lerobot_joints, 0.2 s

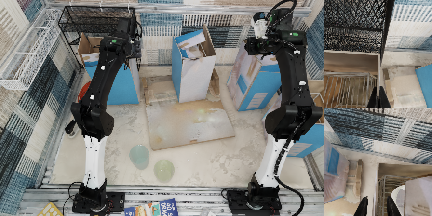R joints -4 118 138 -62 -9 -11, 537 -325 314, 73 9 -68, 16 -99 3, 26. L joints -17 127 146 -61 -14 -13, 558 181 287, 74 3 -67, 4 -100 0, 3. Camera -138 40 861, 56 1 -83, -1 -100 -2
{"right_j1.pos": -4.2, "right_j2.pos": 118.3, "right_j3.pos": 137.8, "right_j4.pos": -61.9, "right_j5.pos": -8.9, "right_j6.pos": -11.0, "right_grip.pos": 28, "left_j1.pos": -16.6, "left_j2.pos": 127.2, "left_j3.pos": 145.7, "left_j4.pos": -61.1, "left_j5.pos": -14.3, "left_j6.pos": -13.2, "left_grip.pos": 3}

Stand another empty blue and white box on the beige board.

{"right_j1.pos": -4.0, "right_j2.pos": 117.9, "right_j3.pos": 137.7, "right_j4.pos": -69.0, "right_j5.pos": -8.1, "right_j6.pos": -9.5, "right_grip.pos": 28, "left_j1.pos": -16.9, "left_j2.pos": 125.4, "left_j3.pos": 147.4, "left_j4.pos": -62.2, "left_j5.pos": -16.7, "left_j6.pos": -12.6, "left_grip.pos": 0}
